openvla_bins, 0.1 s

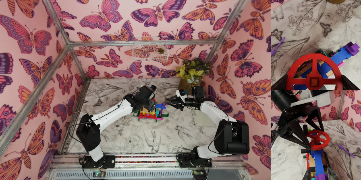R 222 76 782, -97 -2 24, 17 -77 62, 23. L 98 79 808, 43 5 90, 77 50 -40, 82. Camera 885, -2 -63 -78

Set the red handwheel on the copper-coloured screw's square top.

128 128 128 128 128 128 61 128 128 128 128 128 128 253
